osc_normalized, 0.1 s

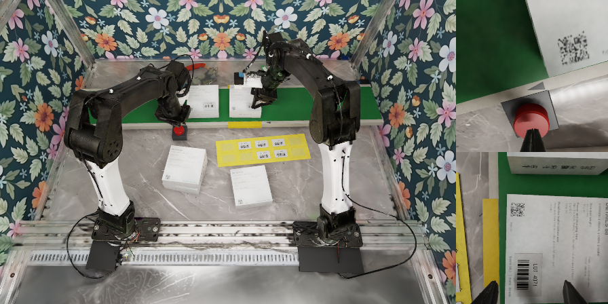R 437 -88 108, 5 41 -91, 100 3 7, 53. L 353 179 71, 10 -2 -99, -26 -97 0, 0. Camera -180 -17 838, 48 2 -88, 3 -100 -1

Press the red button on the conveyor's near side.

[0.003, 0.000, 0.003, 0.000, -0.004, 0.000, -0.19, 0.000, 0.000, 0.000, 0.000, 0.000, 0.000, 1.00]
